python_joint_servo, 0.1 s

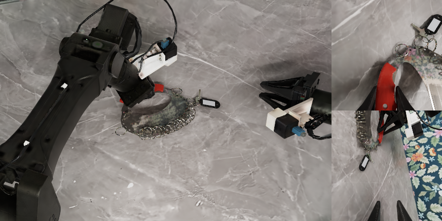R joints -12 88 32 16 -55 -93, 352 -244 96, 59 71 -39, 62 -10 78, 22. L joints -29 139 120 -57 21 36, 428 -6 41, 1 -40 -92, -94 -33 13, 29. Camera 145 8 754, 30 -6 -95, -21 -98 0
right.servo_j([-0.217, 1.543, 0.566, 0.275, -0.962, -1.618])
right.gripper.move(0.022)
left.servo_j([-0.506, 2.418, 2.097, -1.000, 0.359, 0.626])
left.gripper.move(0.029)

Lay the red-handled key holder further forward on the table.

right.servo_j([-0.219, 1.523, 0.570, 0.172, -1.028, -1.662])
right.gripper.move(0.024)
left.servo_j([-0.421, 2.396, 1.980, -0.756, 0.545, 0.802])
left.gripper.move(0.000)
